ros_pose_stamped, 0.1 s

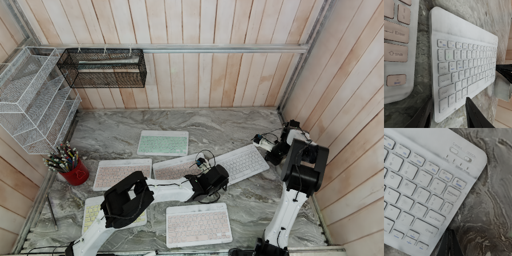R 414 -425 14, 20 22 -95, 78 -62 2, 0. L 310 -197 27, 55 -48 -69, 26 -68 69, 42. Camera -119 -60 908, 63 -2 -78, -2 -100 0
right_pose: {position: {x: 0.4144, y: -0.4245, z: 0.0142}, orientation: {x: -0.889, y: -0.432, z: -0.141, w: 0.056}}
right_gripper: {position: 0.0000}
left_pose: {position: {x: 0.3105, y: -0.1974, z: 0.0270}, orientation: {x: 0.889, y: 0.228, z: 0.223, w: 0.328}}
left_gripper: {position: 0.0421}

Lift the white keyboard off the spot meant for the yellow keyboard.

right_pose: {position: {x: 0.4061, y: -0.4154, z: 0.0052}, orientation: {x: -0.889, y: -0.433, z: -0.132, w: 0.065}}
left_pose: {position: {x: 0.3038, y: -0.2026, z: -0.0027}, orientation: {x: 0.900, y: 0.223, z: 0.206, w: 0.312}}
left_gripper: {position: 0.0418}
